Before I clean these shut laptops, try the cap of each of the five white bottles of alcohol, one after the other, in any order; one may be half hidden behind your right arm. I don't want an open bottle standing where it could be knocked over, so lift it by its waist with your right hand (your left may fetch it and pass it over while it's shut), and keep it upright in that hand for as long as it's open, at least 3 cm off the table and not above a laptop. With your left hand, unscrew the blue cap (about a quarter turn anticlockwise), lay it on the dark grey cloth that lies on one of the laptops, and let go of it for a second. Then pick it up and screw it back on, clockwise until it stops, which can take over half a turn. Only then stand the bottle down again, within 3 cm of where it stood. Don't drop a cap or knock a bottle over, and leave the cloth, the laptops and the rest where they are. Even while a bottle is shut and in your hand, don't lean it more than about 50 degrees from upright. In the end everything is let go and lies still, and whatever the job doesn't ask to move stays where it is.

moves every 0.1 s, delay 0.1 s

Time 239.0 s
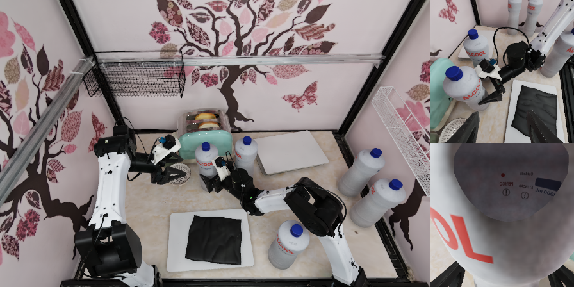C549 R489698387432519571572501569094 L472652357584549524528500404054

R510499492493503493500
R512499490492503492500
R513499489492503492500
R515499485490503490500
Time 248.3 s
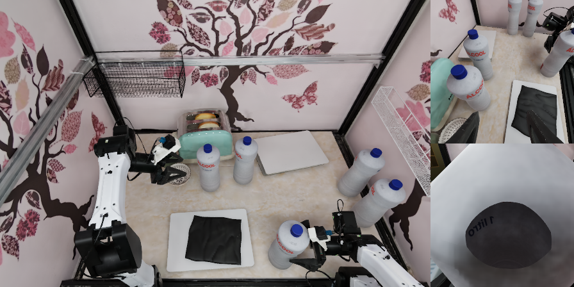C549 R554695309401512505506503600094 L472652357584549524528500404054

R495499503503496503500
R497499503503497502500
R498499505504499501500
R499499505504500500500
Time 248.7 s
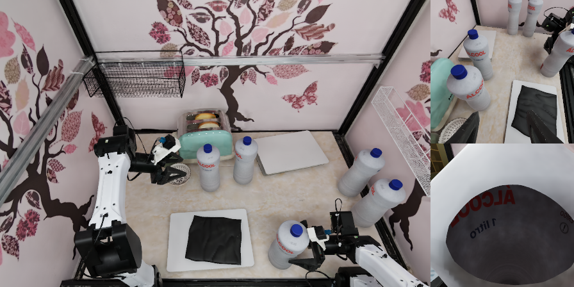C549 R553695309400509502503505600094 L472652357584549524528500404054

R499499505504500499500
R499500504504500499500
R499500504504500499500
R499500504504500499500
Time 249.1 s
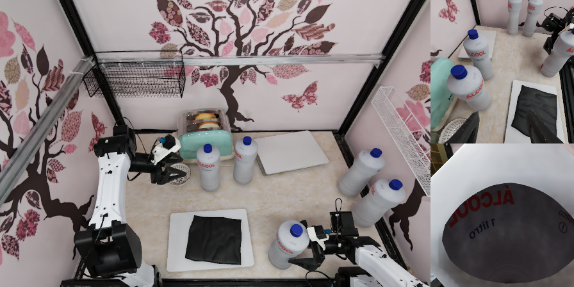C549 R552695309400509502502504600094 L472652357584549524528500404054

R500500503503500499500
R500501503
R500501502
hold
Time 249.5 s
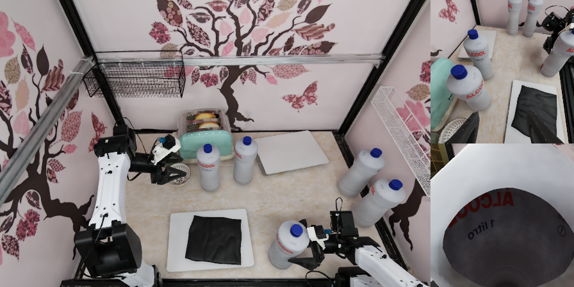C549 R552694310400509502502502600094 L472652357584549524528500404054

hold
hold
R500500501501501499460
R500500501501501499460
R500500501500501499460
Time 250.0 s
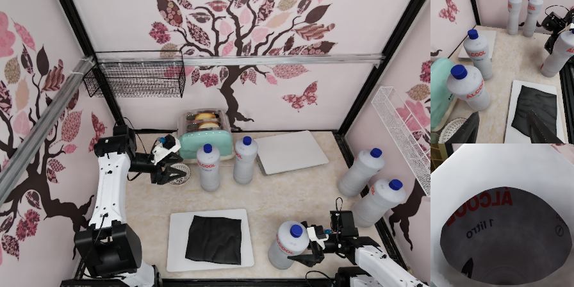C549 R552694310400509502502501600078 L472652357584549524528500404054

R500501500499500499460
R500501500499500500460
R500490501502500501490 L514496497500503500500
R500479502505499502490 L528492494500507500500
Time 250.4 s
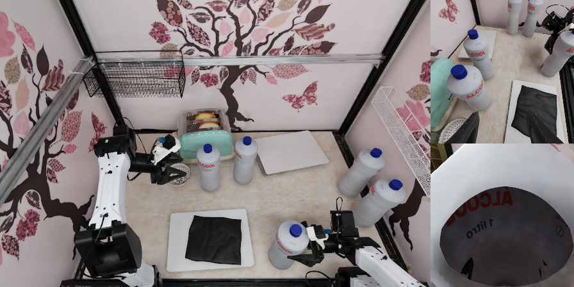C549 R552694310400510502502501600077 L472652357584549523527499404054

R500469503507498503490 L540487492500509500500
R500470503506498504490 L528488494501506500500
R499462504506496506490 L526487495501505501500
R498456504504496508490 L529487494501505501500
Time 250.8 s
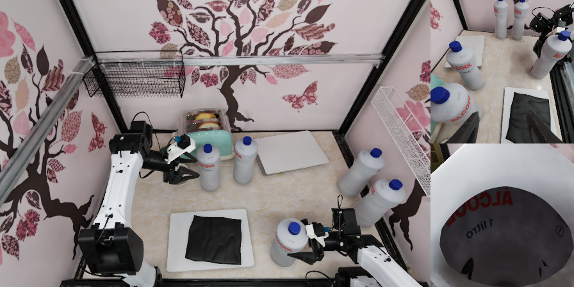C549 R553692312401515505505500600077 L484650354586549514517497402054

R498449505504496510490 L538484492502508501500
R498454503504495510490 L528489494501505501500
R497459503502495510490 L526489496501504501500
R496463504501495510490 L529491496500504501500
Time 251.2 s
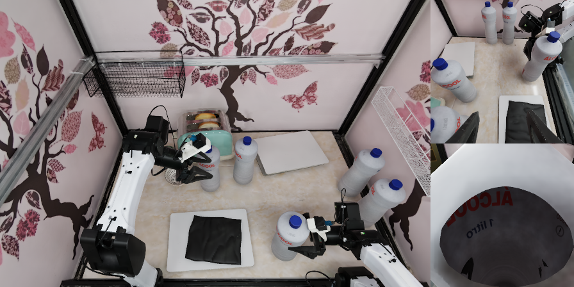C549 R553686315401516507507499600077 L495646351587549506508498400054

R496463506501495510490 L538488494501507501500
R496465505504494510490 L529492496501505501500
R495467509505496508490 L527493499501503501500
R495469513506497507490 L529494498500503501500
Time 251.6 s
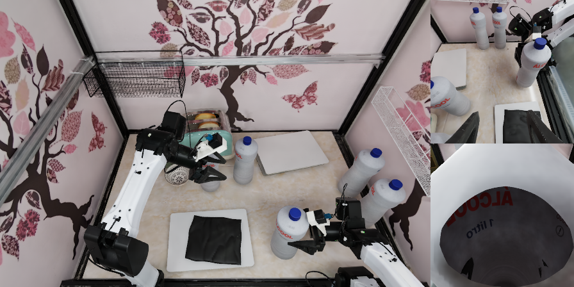C549 R552684317401514508509505599077 L505643347587550499500498400054

R494471517506498506490 L538491495501505500500
R496475512506498505490 L529493497501504500500
R494477514506499504490 L528493498501503500500
R493477516507500504490 L531492498502503500500
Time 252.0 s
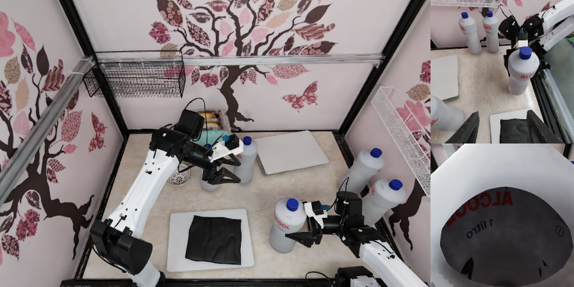C549 R551682323402515512513508599077 L516641344586550492492497400054

R492477520507501504490 L537492496502504500500
R493478517508501504490 L531494496502504500500
R493477516510501504490 L524495500502502500500
R492475515512501505490 L520495501502501500500
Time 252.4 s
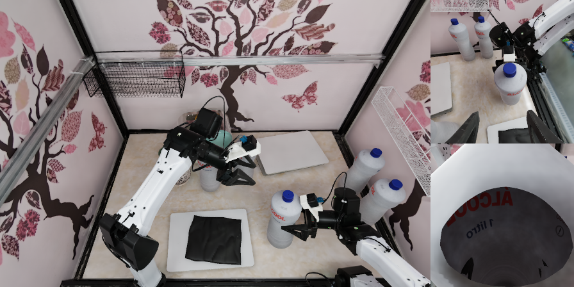C549 R549682329403517516519512597077 L526639340585550486485497401054

R492475515512500505490 L520495501
R493474514513500505490 L519496499502501499500
R494473512514500505490 L516496501
R495472509514499505490 L513496503503500499500
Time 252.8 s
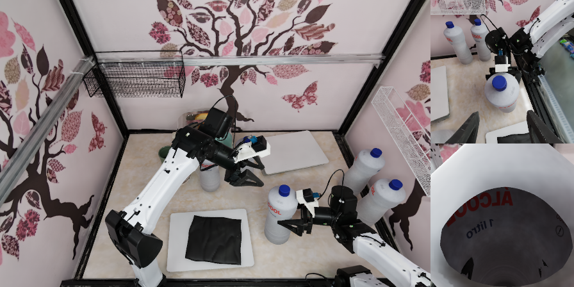C549 R548682333404517520523514596077 L531639338585550483483496402054

R495472508515499505490 L512496504503500499500
R495473507514498505490 L512496503503500499500
R494473507514498504490 L512497503
R494472507514498504490 L512497503503500499500
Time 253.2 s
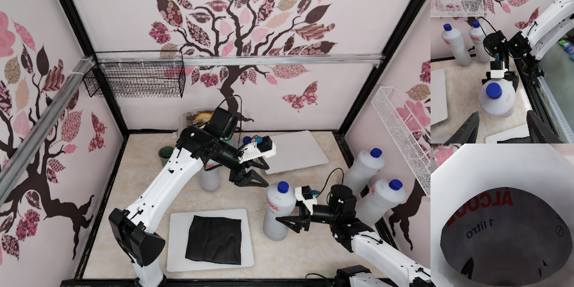C549 R547682335404517523525514596077 L534638338585550482482496402054

R495472505515498504490 L509497504
R496470505516497505490 L506498506503500499500
R497469504516497505490 L504498506
R497469502516496505490 L503498506
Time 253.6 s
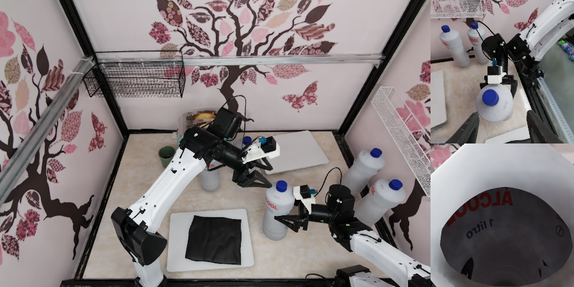C549 R547683336404517524527514595077 L536638337585550482481497402054

R497470501515496505490 L502499505
R497470501516496505490 L502499504
R497471501515496505490 L502499504
R497473500514496504490 L502499504
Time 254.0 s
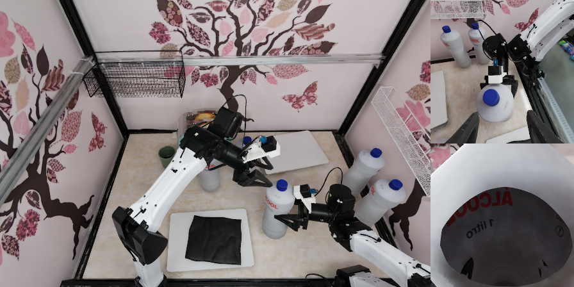C549 R546681336404516524526513596077 L536638338585550482481497402054

R498477500512496503490 L501499503
R498482501510498502490
R499489501507499501490
R500496501503500500490
